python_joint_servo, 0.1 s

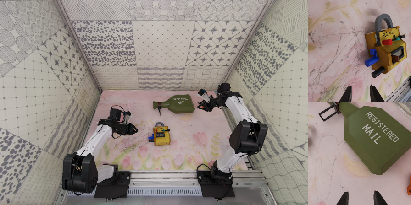R joints -7 101 89 -56 -34 -55, 412 -266 190, 39 51 -77, 80 -60 1, 33. L joints -5 71 47 -45 34 -6, 248 186 126, 24 -60 -77, -18 -80 57, 25. Camera -128 62 882, 63 0 -77, 0 -100 0
right.servo_j([-0.130, 1.759, 1.559, -0.977, -0.589, -0.958])
right.gripper.move(0.033)
left.servo_j([-0.095, 1.243, 0.823, -0.778, 0.586, -0.106])
left.gripper.move(0.025)

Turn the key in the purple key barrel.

right.servo_j([-0.202, 1.827, 1.572, -0.882, -0.636, -0.935])
right.gripper.move(0.032)
left.servo_j([-0.095, 1.240, 0.821, -0.776, 0.586, -0.105])
left.gripper.move(0.024)
